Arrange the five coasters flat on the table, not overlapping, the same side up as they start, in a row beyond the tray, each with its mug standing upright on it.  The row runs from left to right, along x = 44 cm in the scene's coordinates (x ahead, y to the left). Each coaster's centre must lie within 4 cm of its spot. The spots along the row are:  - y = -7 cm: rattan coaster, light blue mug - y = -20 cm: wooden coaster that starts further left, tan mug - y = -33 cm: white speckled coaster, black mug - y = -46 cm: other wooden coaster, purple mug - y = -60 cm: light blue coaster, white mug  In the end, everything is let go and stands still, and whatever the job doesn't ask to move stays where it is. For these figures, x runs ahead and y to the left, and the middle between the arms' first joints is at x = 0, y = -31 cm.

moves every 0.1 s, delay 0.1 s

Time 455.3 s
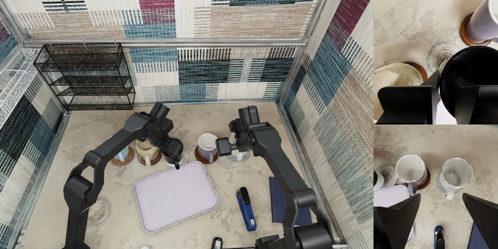C551 R538680367490586549599502517070 L473697379525594524582492443007

L506510519
L506513518
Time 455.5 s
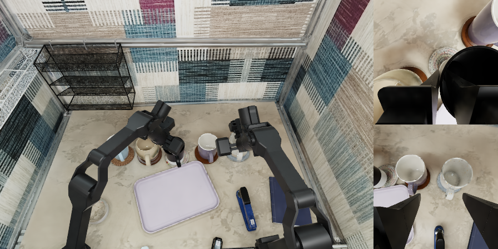C551 R538680367490586549599502517070 L474698382525594524582492443007

L504512511
L502511505
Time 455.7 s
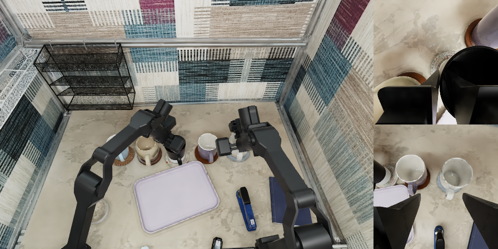C551 R538680367490586549599502517070 L475701385525594524582492443007

L501506501500500500527
L500503500500500500527
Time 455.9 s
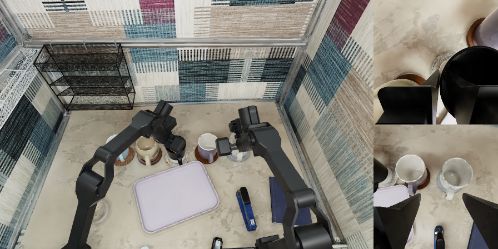C551 R538680367490586549599502517070 L475703386525594524582492443009

L500501500500500500523
L500503500
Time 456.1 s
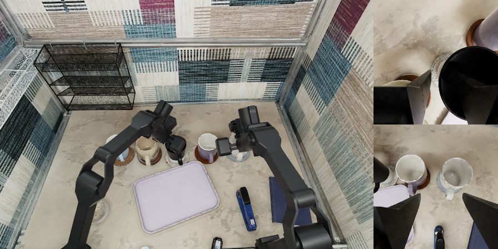C551 R538680367490586549599502517070 L476702386526594524582492443034

L499502499
L499503499
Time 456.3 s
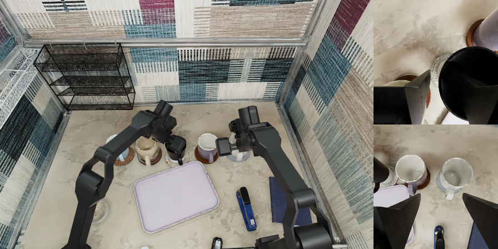C551 R538680367490586549599502517070 L476702386526594524582492443035

hold
hold
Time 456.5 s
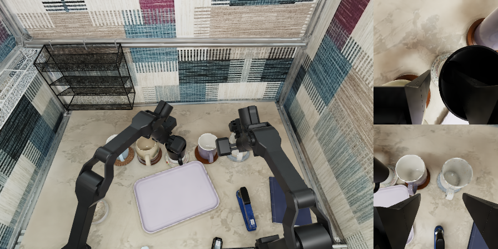C551 R538680367490586549599502517070 L475703386526594524582492443034

L499489499
L499476498499500500500
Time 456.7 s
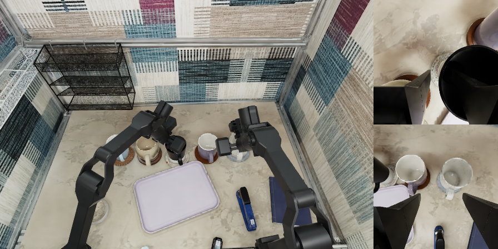C551 R538680367490586549599502517070 L475703386525594524582492443034

L496461497500498500536
L492455495501497500536
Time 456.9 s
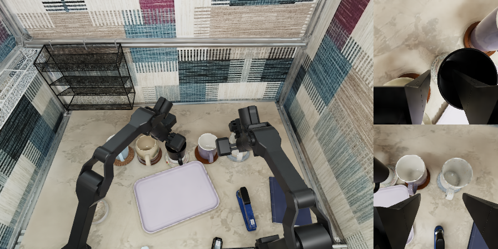C551 R538680367490586549599502517070 L475697386525594523582492443041

L479461488503495500522
L469469482504493499500
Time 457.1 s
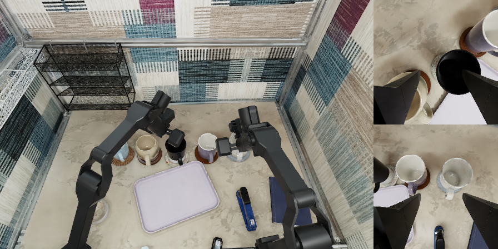C551 R538680367490586549599502517070 L473688384525594525583492445070

L457482476505490499500
L449489473506488500500
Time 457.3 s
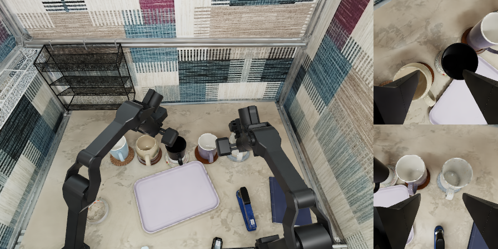C551 R538680367490586549599502517070 L466682380524593529586494450070

L445496470506487500500
L444500469506487500500
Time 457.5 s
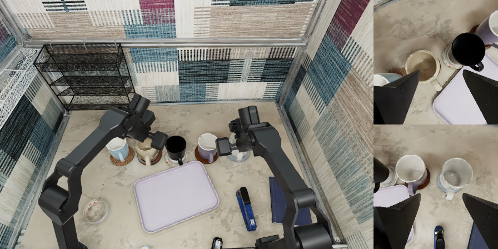C551 R538680367490586549599502517070 L455680374521591535590496457070

L448501471506489500500
L452501473505491500500
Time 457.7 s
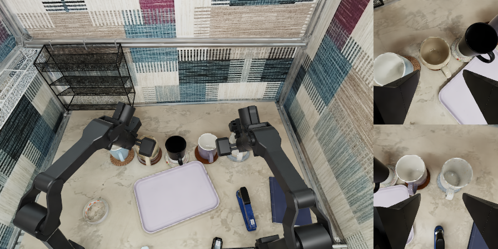C551 R538680367490586549599502517070 L444680368517590540594497465070

L463500480503494500500
L473500485502496500500
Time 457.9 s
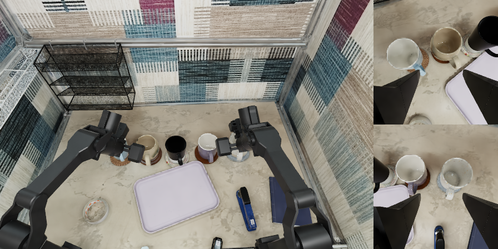C551 R538680367490586549599502517070 L435680363515589544596498471070

L487499493
L496500498
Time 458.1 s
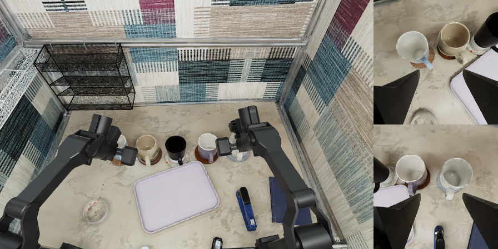C551 R538680367490586549599502517070 L430680360513588545596499473070

hold
hold
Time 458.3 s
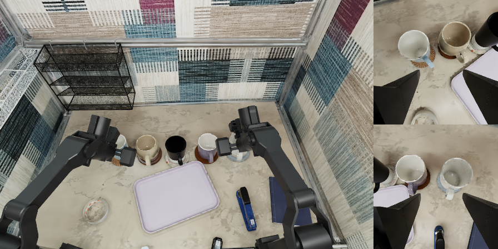C551 R538680367490586549599502517070 L430680360513588545596499473070

hold
hold
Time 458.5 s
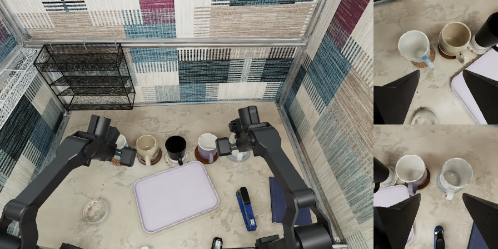C551 R538680367490586549599502517070 L430680360513588545596499473070

hold
hold
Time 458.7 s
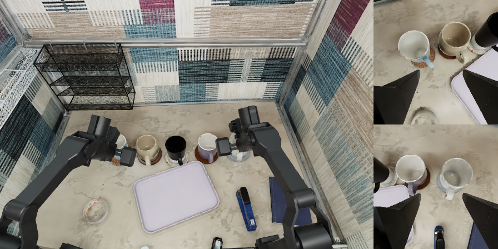C551 R538680367490586549599502517070 L430680360513588545596499473070

hold
hold
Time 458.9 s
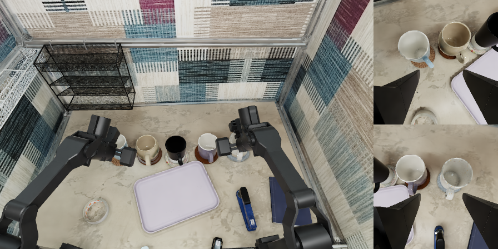C551 R538680367490586549599502517070 L430680360513588545596499473070

hold
hold
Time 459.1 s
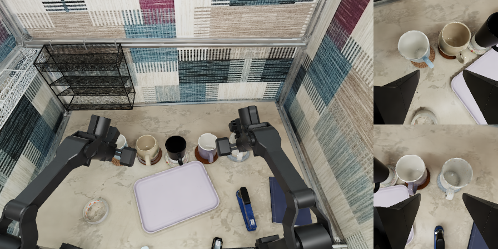C551 R538680367490586549599502517070 L430680360513588545596499473070

hold
hold
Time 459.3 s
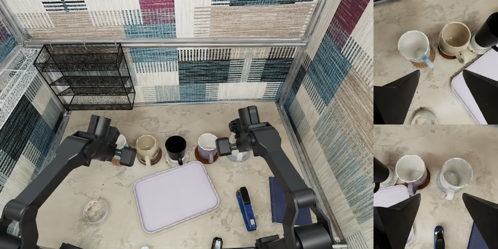C551 R538680367490586549599502517070 L430680360513588545596499473070

done
